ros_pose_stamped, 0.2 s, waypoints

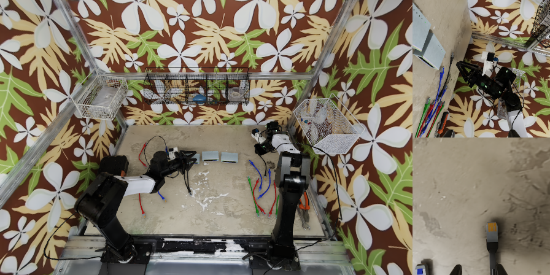R 521 -319 49, 34 17 -92, 46 -89 1, 30. L 391 42 172, 60 -78 -17, 27 0 96, 41. Camera -97 -48 886, 65 4 -76, 4 -100 -2
right_pose: {position: {x: 0.5214, y: -0.3191, z: 0.0495}, orientation: {x: -0.953, y: -0.232, z: -0.189, w: 0.043}}
right_gripper: {position: 0.0298}
left_pose: {position: {x: 0.3915, y: 0.0422, z: 0.1724}, orientation: {x: 0.694, y: 0.323, z: 0.143, w: 0.628}}
left_gripper: {position: 0.0412}

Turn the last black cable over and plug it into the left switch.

right_pose: {position: {x: 0.5247, y: -0.3269, z: 0.0468}, orientation: {x: -0.952, y: -0.240, z: -0.184, w: 0.048}}
right_gripper: {position: 0.0300}
left_pose: {position: {x: 0.3912, y: 0.0420, z: 0.1722}, orientation: {x: 0.694, y: 0.322, z: 0.142, w: 0.628}}
left_gripper: {position: 0.0416}
